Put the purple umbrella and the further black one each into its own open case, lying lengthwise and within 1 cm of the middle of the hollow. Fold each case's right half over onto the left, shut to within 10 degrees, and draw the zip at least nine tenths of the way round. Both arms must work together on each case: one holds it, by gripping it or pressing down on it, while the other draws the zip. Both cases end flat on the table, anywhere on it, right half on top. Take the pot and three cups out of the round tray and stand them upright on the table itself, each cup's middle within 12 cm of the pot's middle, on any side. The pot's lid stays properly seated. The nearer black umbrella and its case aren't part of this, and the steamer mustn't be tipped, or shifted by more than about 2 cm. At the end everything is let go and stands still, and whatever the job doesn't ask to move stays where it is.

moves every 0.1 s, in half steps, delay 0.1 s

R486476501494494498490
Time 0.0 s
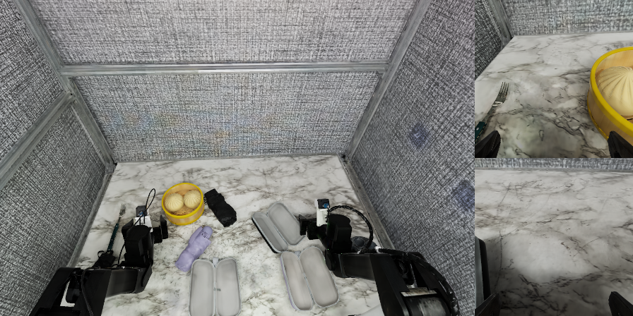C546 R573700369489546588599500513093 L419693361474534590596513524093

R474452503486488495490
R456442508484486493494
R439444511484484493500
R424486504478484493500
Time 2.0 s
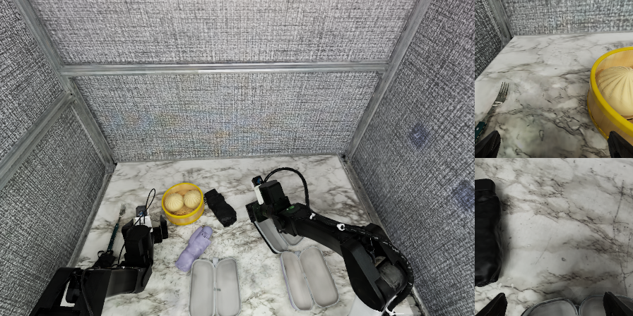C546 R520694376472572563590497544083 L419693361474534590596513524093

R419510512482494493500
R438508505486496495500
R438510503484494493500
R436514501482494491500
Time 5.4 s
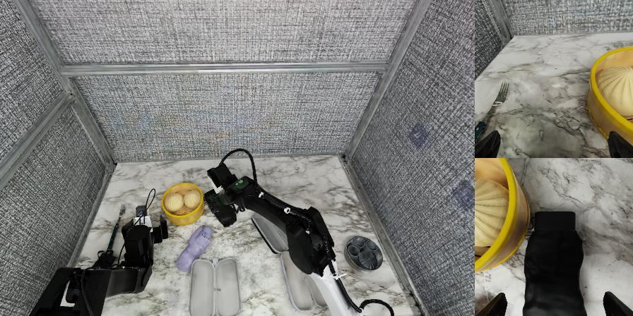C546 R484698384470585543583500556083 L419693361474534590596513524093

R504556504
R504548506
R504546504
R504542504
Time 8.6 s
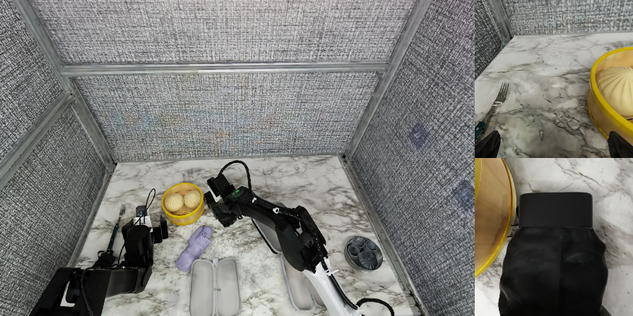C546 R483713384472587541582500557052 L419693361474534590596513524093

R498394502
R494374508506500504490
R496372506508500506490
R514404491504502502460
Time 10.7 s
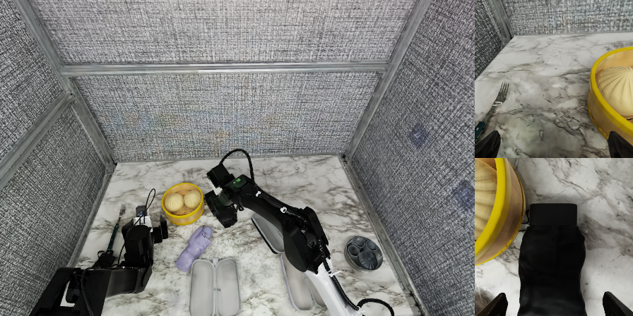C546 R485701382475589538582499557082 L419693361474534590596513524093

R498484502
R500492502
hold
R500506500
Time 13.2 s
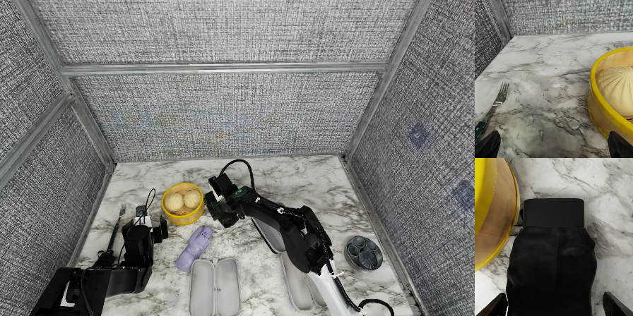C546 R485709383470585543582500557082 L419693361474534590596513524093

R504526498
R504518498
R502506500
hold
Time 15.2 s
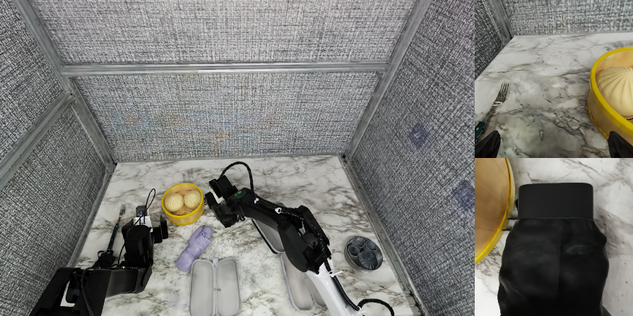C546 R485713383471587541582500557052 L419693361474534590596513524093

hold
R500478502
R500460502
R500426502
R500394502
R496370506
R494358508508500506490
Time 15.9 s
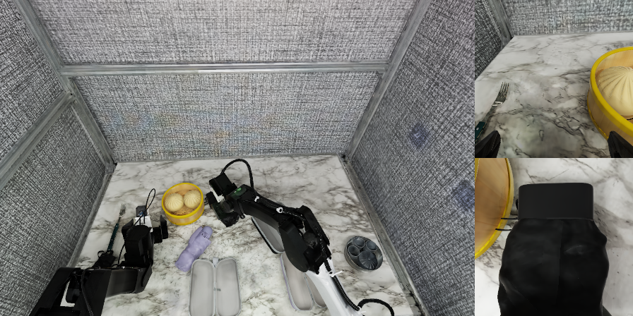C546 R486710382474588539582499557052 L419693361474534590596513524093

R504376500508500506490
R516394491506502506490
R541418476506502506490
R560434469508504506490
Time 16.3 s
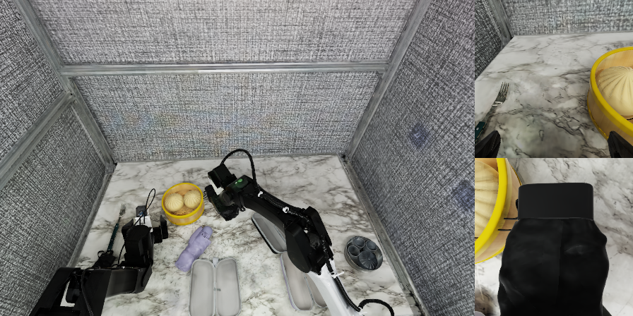C546 R487699381474588539582499557052 L419693361474534590596513524093

R576448464508504506490
R571446473511504511490
R565444479515504515490
R534442496517502515490
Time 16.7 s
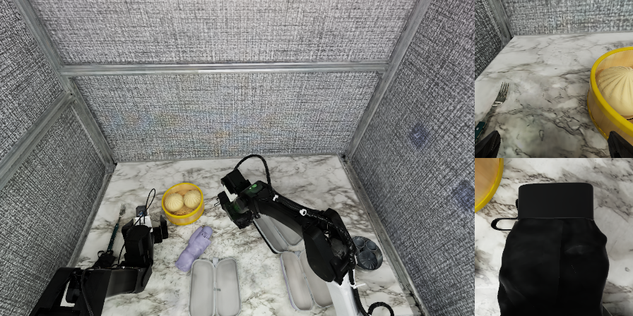C546 R501699372478591536584498554052 L419693361474534590596513524093

R532444494517500515490
R535448490517500515490
R555458475513502513490
R541456486511500513490
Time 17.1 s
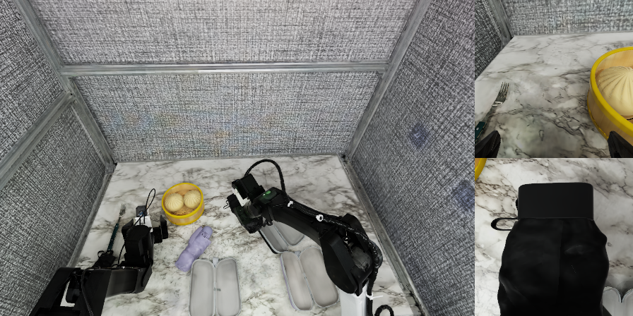C546 R510697367478590538585498552052 L419693361474534590596513524093

R537452490513500513490
R539456488513500513490
R549462474511500513490
R539462482511500511490
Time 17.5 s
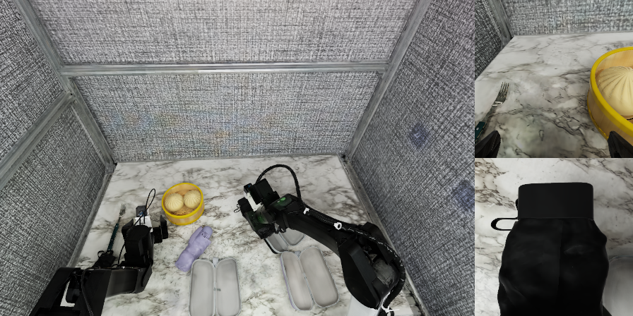C546 R520697363479589540586498550052 L419693361474534590596513524093

R529462489511498513490
R520464495511496513490
R520468493511498511490
R518470493511498511490
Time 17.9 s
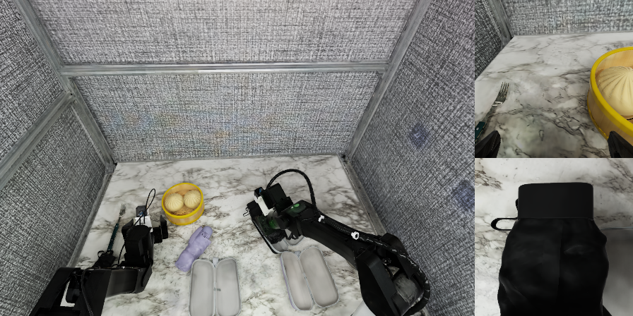C546 R528696358479589541587498549052 L419693361474534590596513524093

R510468496511498511490
R508468500510496510490
R504468504510496510490
R504470502510496510490
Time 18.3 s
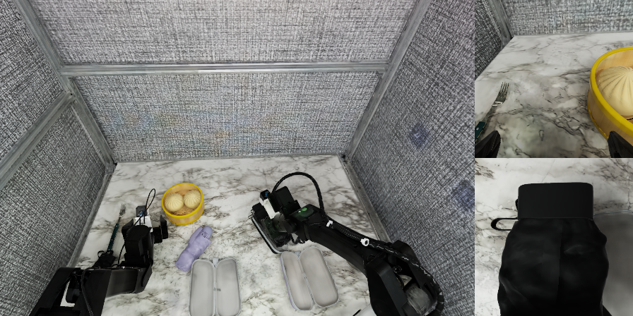C546 R532696356479589541588498548052 L419693361474534590596513524093

R504472498510498508490
R504472498510498508490
R500470504510498508490
R496472508510498508490
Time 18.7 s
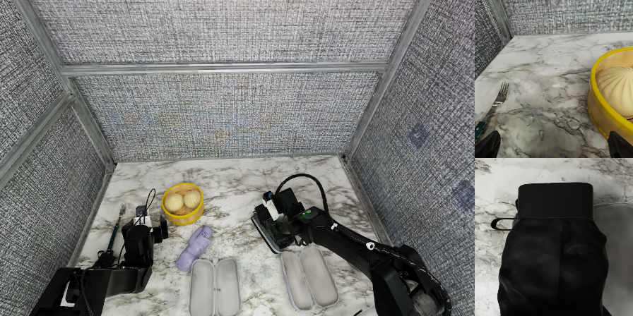C546 R534695355479589541588498548052 L419693361474534590596513524093

R492472510510496508490
R492474510510496508490
R492472510510496508490
R492472510510498510490
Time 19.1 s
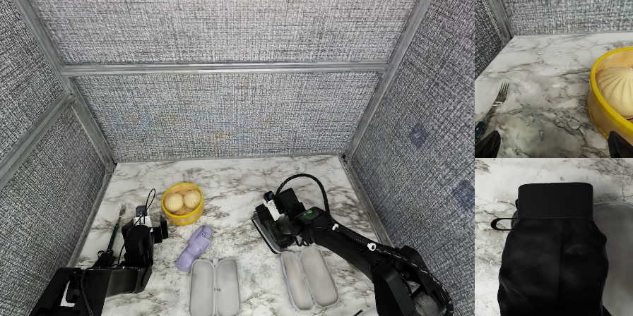C546 R534695355479588542588498548052 L419693361474534590596513524093

R490474508508498508490
R492482506506498506490
R494494504
hold
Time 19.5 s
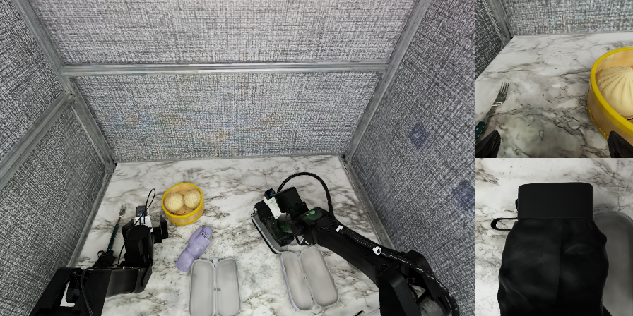C546 R534692356476586545587499549052 L419693361474534590596513524093

hold
hold
hold
R498524506500502500490
R494546510500504500490
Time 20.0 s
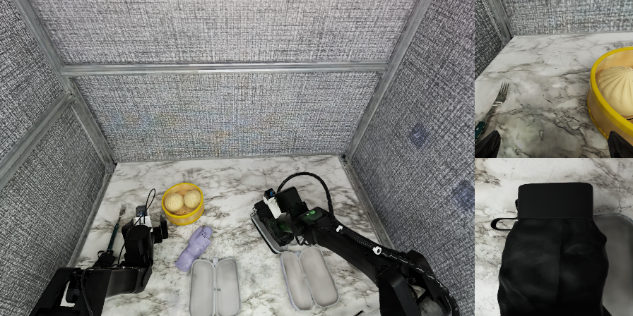C546 R533692356475586545587500549052 L419693361474534590596513524093

R494570508
R496582504496504498490
R498566502496504498490
R494550504
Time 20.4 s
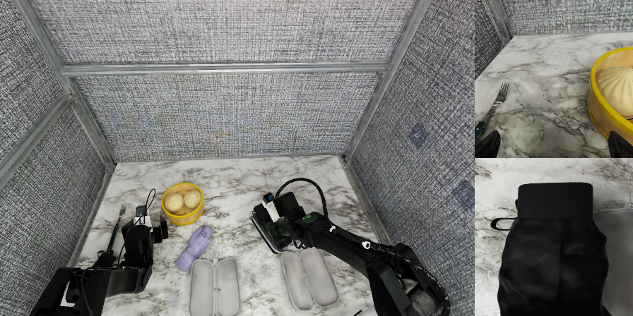C546 R533700356475586544587500549052 L419693361474534590596513524093

R488538503
R488538499
R486540493
R486536491
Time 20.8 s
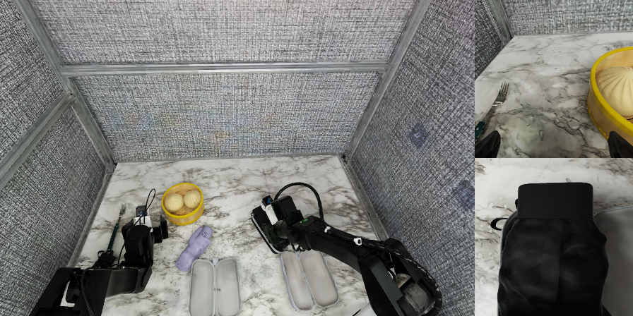C546 R532704357474585546587501549052 L419693361474534590596513524093

R488534491
R492530492
R492530490496504496490
R493532488496504496490
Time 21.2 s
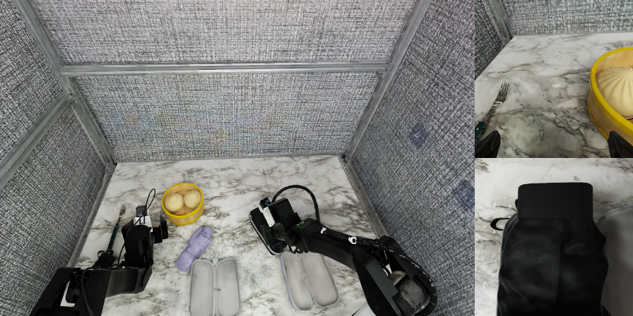C546 R530706356473585546587501549052 L419693361474534590596513524093

R493534488496504496490
R495532488496504496490
R498528490496504496490
R502524492496504496490
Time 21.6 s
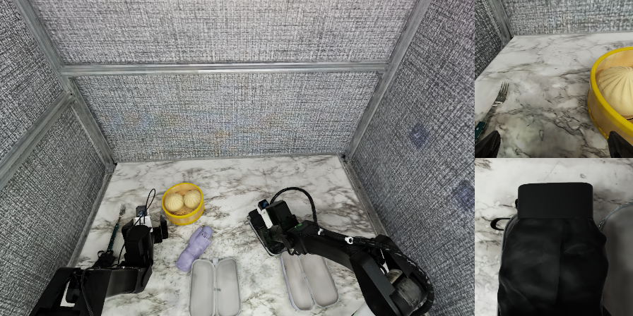C546 R528708356473584546587501549052 L419693361474534590596513524093

R502524492496504494490
R502522492494504494490
R504522492494504494490
R504520492494502496490
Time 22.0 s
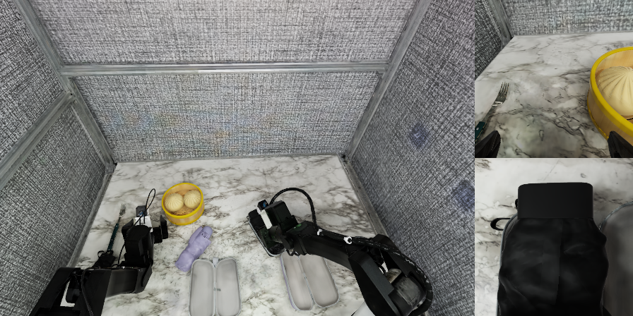C546 R528708356474585546588501548052 L419693361474534590596513524093

R504512494
R504508496
R502504496
R502504496
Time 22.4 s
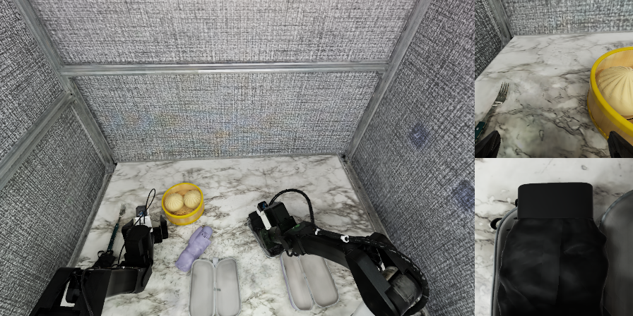C546 R528710355475585546588501547052 L419693361474534590596513524093

R502504496
R502504496
R502504496
R502502496
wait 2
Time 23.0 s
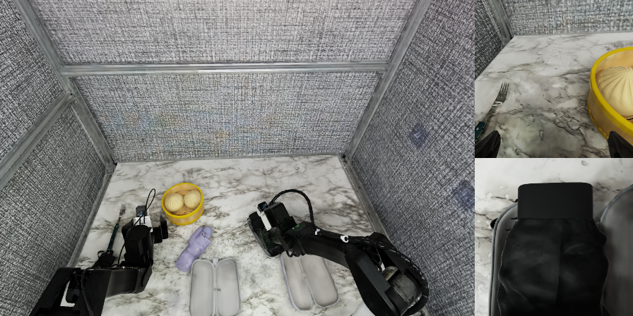C546 R529711355476586545588500547052 L419693361474534590596513524093

hold
R498498500502500500514
R498498502502500500513
R498498502502500500512
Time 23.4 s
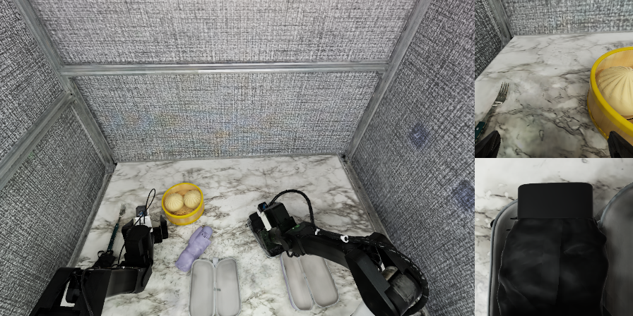C546 R529711355476586545588500547058 L419693361474534590596513524093

hold
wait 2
R502482500
R502464500
R504440500
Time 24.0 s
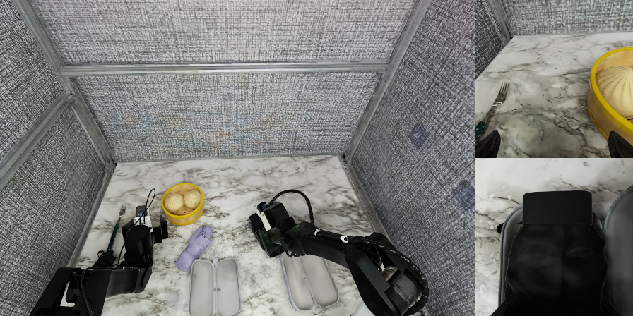C546 R529710355476586545588500547064 L419693361474534590596513524093

R504418504
R512394507494500502500
R524384505484500499500
R538390496468498498500
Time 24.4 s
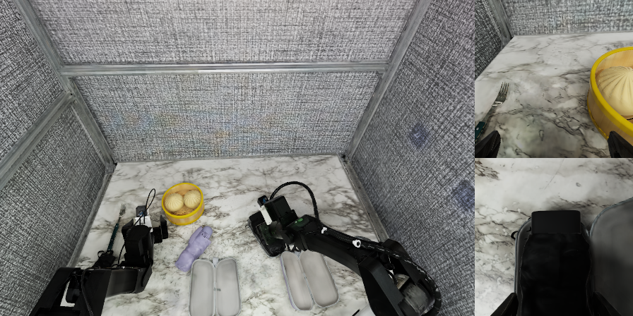C546 R528699356476586545588500547064 L419693361474534590596513524093

R551402482454496498500
R542446468458494496500
R524490457464492496500
R512526451470490495500
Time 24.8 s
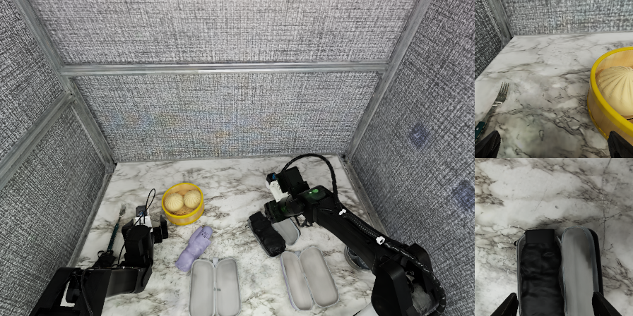C546 R534681361476589539590505544064 L419693361474534590596513524093

R504526462478492497500
R501514478486494499500
R499510484490496502500
R498508490492496502500
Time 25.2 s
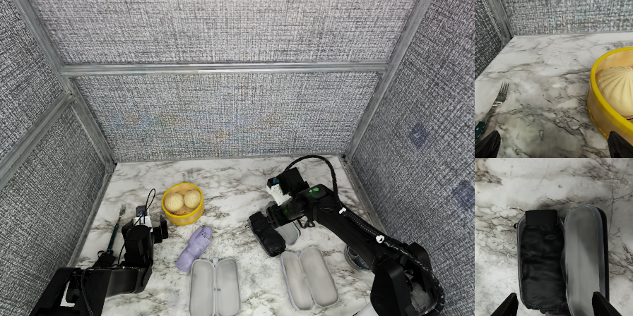C546 R535683356477592531589507546064 L419693361474534590596513524093

R498504494
hold
R498498502
R498496504
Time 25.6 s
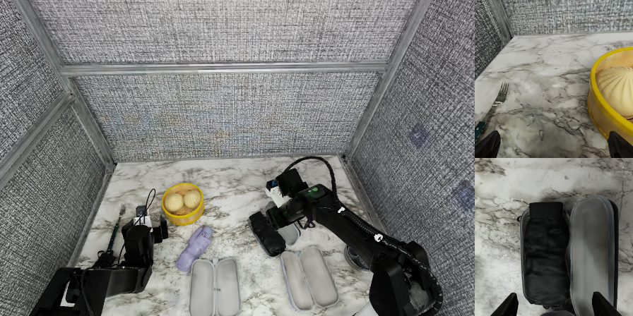C546 R535684355476593527588509547064 L419693361474534590596513524093

R498496504
R500496504
R500496504
R500496504
R498496504
R500496504
R500498504
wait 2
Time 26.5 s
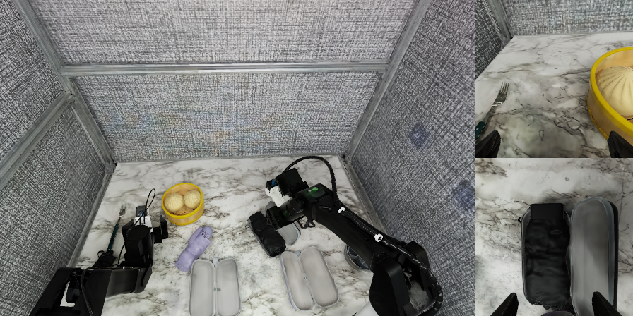C546 R535684355475593527588509547064 L419693361474534590596513524093

R521488515493500512529
R543474530487500523529
R552476537485498529516
R545486524485494529500
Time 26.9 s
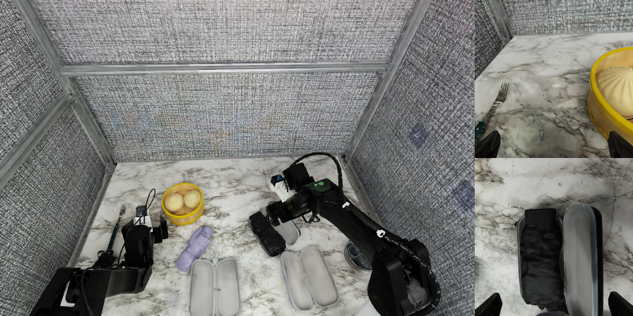C546 R540681360471592526588516544092 L419693361474534590596513524093

R518514501485488523500
R502534490485488519500
R493552486489490513500
R493568486492492510500
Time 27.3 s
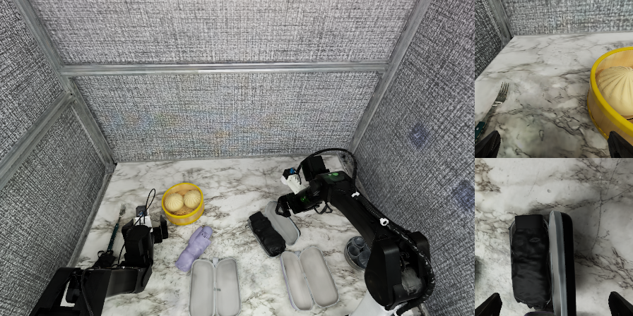C546 R545682364461590521586527544092 L419693361474534590596513524093

R491566484494496506500
R485554487
R469528482
R457512476
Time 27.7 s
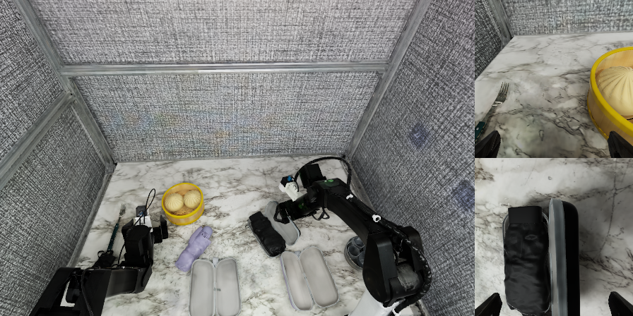C546 R544691362459590518584530545092 L419693361474534590596513524093

R444496465
R444484461
R450476464
R452474462
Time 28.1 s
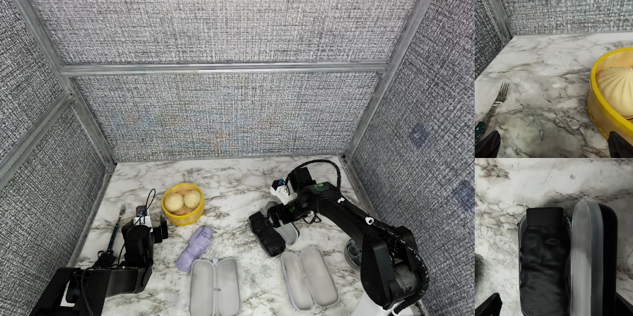C546 R536691359458589517583531547092 L419693361474534590596513524093

R450486460
R450496460
R454512460
R458522462
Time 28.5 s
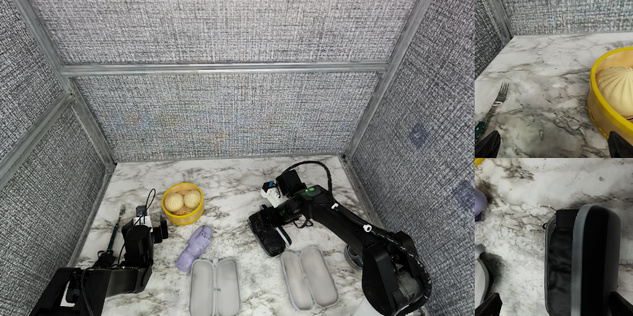C546 R527689354457589517583531547092 L419693361474534590596513524093

R462530464500506500500
R463532470502506500500
R473534479504506500500
R481536487504506500500
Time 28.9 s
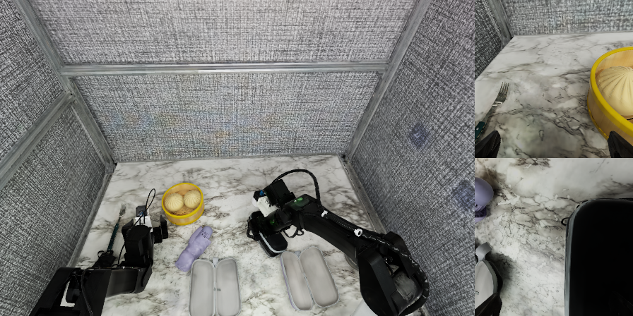C546 R519694349458589515583531547092 L419693361474534590596513524093

R488540493504506500500
R492544496502506500500
R496536494
R500528494
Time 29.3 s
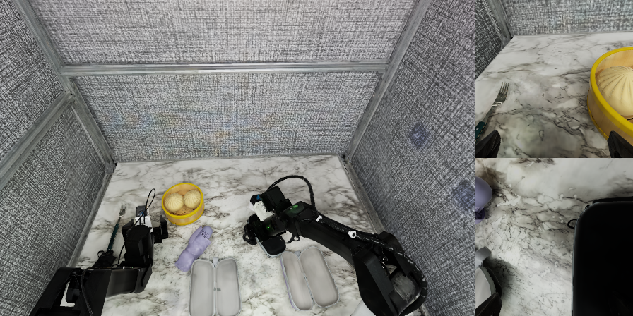C546 R517698348457588518583531547092 L419693361474534590596513524093

R504502494
R508480492496502494500
R516476501497502486500
R521476513499500478500
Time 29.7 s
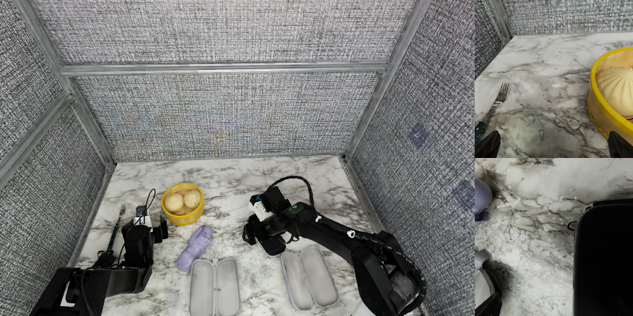C546 R517697348457588518583531546092 L419693361474534590596513524093

R533492526498500468500
R543514526496498460500
R549526520494498458500
R544524504494498468500
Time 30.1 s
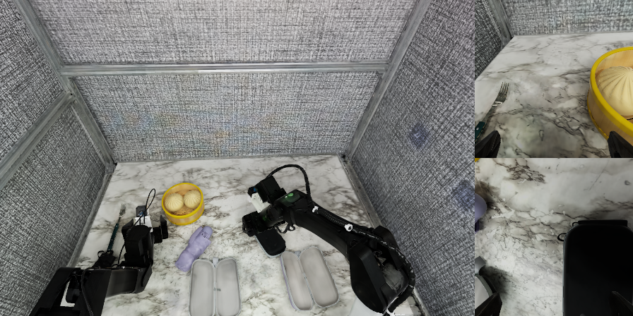C546 R518694354467592519586521547092 L419693361474534590596513524093

R542516504495498472500
R538512508497498474500
R533510514499500476500
R531512512499500478500
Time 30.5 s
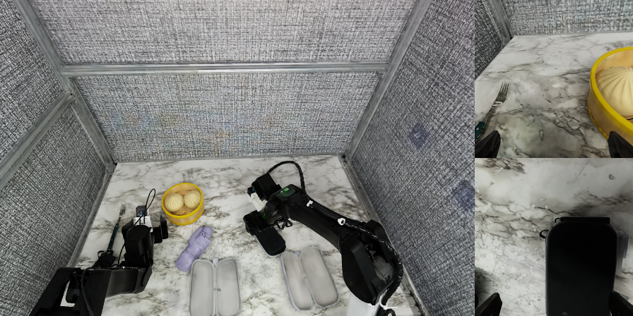C546 R521696356477596518587512548092 L419693361474534590596513524093

R532512510497500478500
R531510512497500480500
R531510512497500480500
R528508505497500484500
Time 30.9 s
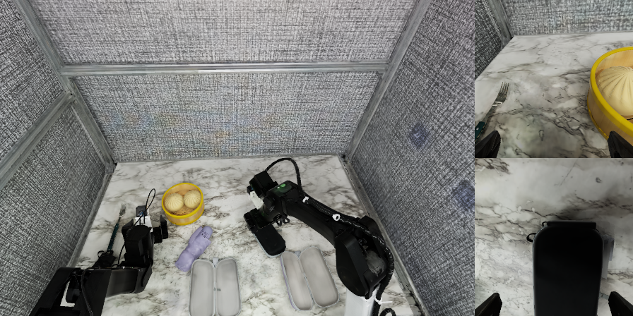C546 R523696358484597518587505549092 L419693361474534590596513524093

R524508499497500486500
R520506497498500490500
R516506495498500492500
R514506497498500492500
